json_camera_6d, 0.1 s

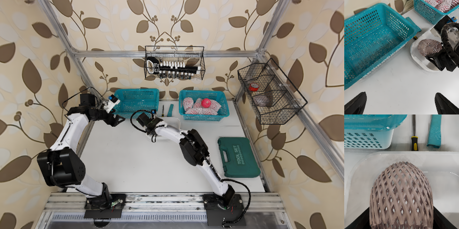R -107 87 983, 4 2 100, 100 -4 -3, 73. L -312 3 849, 50 2 87, 74 51 -44, 94. Camera 890, -1 -63 -78
{"right": {"position": [-0.107, 0.087, 0.983], "rotation": [-0.036, -0.999, 0.026, 0.999, -0.037, -0.034], "gripper": 0.073}, "left": {"position": [-0.312, 0.003, 0.849], "rotation": [0.451, -0.860, -0.237, 0.740, 0.509, -0.440], "gripper": 0.094}}

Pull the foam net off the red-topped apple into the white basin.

{"right": {"position": [-0.112, 0.083, 0.990], "rotation": [-0.020, -1.000, -0.001, 1.000, -0.020, -0.004], "gripper": 0.094}, "left": {"position": [-0.312, 0.004, 0.849], "rotation": [0.451, -0.860, -0.237, 0.740, 0.509, -0.440], "gripper": 0.094}}
